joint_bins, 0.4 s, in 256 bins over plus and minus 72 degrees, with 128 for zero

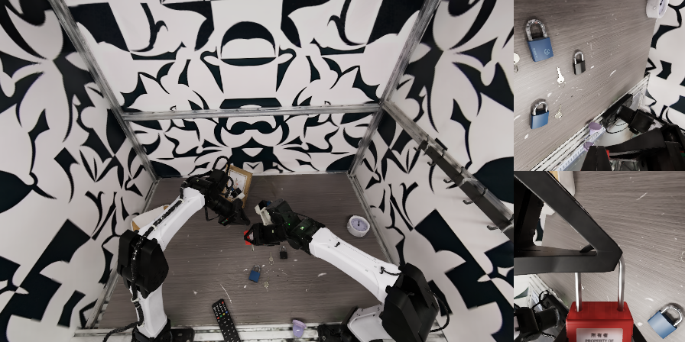R joints 39 85 66 -28 -24 40, 268 8 201, 21 71 -67, 24 -70 -67, 38. L joints -24 112 102 -67 46 -24, 325 25 208, -17 -72 -67, -1 -68 73, 3. Camera -62 -17 877, 70 0 -72, -2 -100 -2

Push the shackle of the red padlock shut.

130 126 127 127 131 129 0 129 131 134 124 127 129 0
